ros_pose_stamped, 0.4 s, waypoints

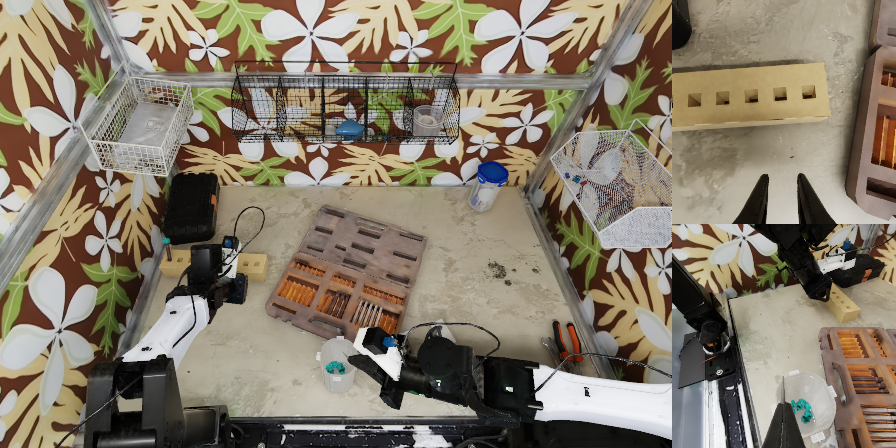R 101 28 228, 32 85 -41, 93 -36 -1, 2. L 338 311 88, 60 -4 -80, -12 -99 -4, 19. Camera -116 60 885, 63 0 -78, 0 -100 0
right_pose: {position: {x: 0.1012, y: 0.0282, z: 0.2276}, orientation: {x: -0.694, y: -0.472, z: -0.445, w: 0.311}}
right_gripper: {position: 0.0021}
left_pose: {position: {x: 0.3384, y: 0.3111, z: 0.0879}, orientation: {x: 0.946, y: -0.061, z: 0.319, w: 0.001}}
left_gripper: {position: 0.0194}

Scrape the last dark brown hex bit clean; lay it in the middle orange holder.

right_pose: {position: {x: 0.1012, y: 0.0282, z: 0.2273}, orientation: {x: -0.694, y: -0.472, z: -0.445, w: 0.311}}
right_gripper: {position: 0.0000}
left_pose: {position: {x: 0.3857, y: 0.4686, z: 0.0954}, orientation: {x: 0.861, y: -0.046, z: 0.505, w: 0.020}}
left_gripper: {position: 0.0248}
